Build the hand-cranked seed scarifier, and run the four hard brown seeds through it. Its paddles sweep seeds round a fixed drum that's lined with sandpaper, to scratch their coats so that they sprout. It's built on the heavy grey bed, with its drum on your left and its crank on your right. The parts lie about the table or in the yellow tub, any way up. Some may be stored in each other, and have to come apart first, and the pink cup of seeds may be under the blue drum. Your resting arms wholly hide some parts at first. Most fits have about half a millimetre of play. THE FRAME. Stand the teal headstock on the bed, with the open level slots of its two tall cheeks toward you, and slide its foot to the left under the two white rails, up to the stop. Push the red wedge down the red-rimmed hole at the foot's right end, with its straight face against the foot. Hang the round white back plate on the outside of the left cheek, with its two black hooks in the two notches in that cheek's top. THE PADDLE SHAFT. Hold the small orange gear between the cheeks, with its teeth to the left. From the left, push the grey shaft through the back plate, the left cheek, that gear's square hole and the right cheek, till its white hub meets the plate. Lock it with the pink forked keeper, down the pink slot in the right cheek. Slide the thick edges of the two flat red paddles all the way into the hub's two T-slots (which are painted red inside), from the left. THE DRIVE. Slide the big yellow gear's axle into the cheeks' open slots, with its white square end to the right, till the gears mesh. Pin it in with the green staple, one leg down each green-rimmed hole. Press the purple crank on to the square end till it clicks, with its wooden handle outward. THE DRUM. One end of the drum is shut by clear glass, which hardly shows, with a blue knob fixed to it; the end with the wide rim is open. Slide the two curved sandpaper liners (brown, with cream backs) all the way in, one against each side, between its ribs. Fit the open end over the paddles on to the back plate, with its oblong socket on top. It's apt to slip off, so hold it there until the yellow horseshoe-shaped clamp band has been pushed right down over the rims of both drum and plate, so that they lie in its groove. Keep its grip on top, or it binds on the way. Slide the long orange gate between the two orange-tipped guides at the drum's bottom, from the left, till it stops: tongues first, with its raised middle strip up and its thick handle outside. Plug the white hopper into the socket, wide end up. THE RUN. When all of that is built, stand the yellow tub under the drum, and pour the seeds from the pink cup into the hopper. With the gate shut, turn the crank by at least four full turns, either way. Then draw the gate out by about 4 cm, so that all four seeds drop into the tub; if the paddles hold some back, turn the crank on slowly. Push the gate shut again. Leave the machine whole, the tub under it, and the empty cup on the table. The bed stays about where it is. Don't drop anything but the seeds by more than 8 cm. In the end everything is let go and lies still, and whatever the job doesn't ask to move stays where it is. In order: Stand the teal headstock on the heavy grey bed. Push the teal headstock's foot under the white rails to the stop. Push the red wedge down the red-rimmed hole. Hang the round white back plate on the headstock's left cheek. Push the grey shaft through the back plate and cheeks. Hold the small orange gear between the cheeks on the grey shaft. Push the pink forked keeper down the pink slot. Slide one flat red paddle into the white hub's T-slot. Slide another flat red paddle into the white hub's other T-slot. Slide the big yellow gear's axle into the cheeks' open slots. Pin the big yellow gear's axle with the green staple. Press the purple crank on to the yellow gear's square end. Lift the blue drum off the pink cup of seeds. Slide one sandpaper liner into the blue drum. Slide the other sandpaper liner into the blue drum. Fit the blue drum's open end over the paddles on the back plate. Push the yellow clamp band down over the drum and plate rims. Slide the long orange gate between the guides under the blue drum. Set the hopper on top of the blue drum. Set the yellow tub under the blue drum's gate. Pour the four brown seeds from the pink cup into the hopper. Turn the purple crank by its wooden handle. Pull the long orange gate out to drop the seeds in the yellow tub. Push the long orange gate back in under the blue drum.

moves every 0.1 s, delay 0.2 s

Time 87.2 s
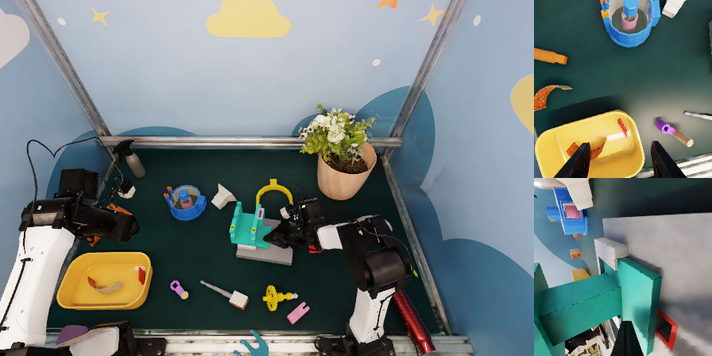C551 R500715359415550514549586490000 L409670343509590542597502475055

R484503511
R485506510
R488506509
R487505509
